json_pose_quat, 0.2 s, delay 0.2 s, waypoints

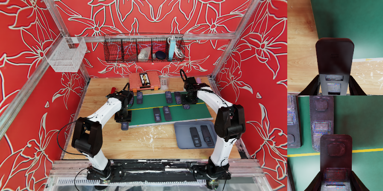R 426 -224 90, 28 0 -96, 3 -100 0, 47. L 281 202 90, -3 1 -100, 1 -100 -1, 47. Camera -99 63 864, 61 2 -79, 0 -100 -2
{"right": {"position": [0.426, -0.224, 0.090], "rotation": [0.000, 0.990, 0.013, 0.139], "gripper": 0.047}, "left": {"position": [0.281, 0.202, 0.090], "rotation": [0.004, -1.000, -0.003, 0.014], "gripper": 0.047}}

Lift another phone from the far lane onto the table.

{"right": {"position": [0.372, -0.189, 0.109], "rotation": [-0.002, 0.986, -0.008, 0.165], "gripper": 0.003}, "left": {"position": [0.312, 0.133, 0.094], "rotation": [-0.001, -0.999, -0.036, 0.007], "gripper": 0.002}}
